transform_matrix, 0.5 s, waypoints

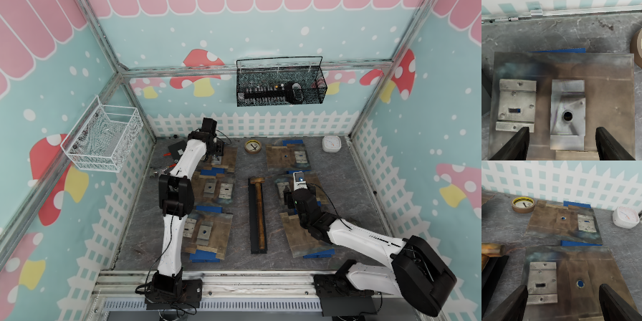R 334 -175 149, 91 -3 -42, 3 -99 13, 70. L 575 176 112, 48 -6 -87, -11 -99 1, 66. Camera -94 45 906, 61 0 -80, -3 -100 -2
right matrix: 0.421 0.031 0.907 0.334 0.135 -0.990 -0.029 -0.175 0.897 0.134 -0.421 0.149; gripper: 0.070
left matrix: 0.868 -0.111 0.483 0.575 -0.093 -0.994 -0.061 0.176 0.487 0.009 -0.873 0.112; gripper: 0.066

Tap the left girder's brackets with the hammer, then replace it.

right matrix: 0.671 -0.010 0.741 0.308 0.054 -0.997 -0.063 -0.106 0.739 0.083 -0.668 0.134; gripper: 0.057
left matrix: 0.875 -0.070 0.479 0.527 -0.063 -0.998 -0.031 0.255 0.480 -0.003 -0.877 0.149; gripper: 0.067
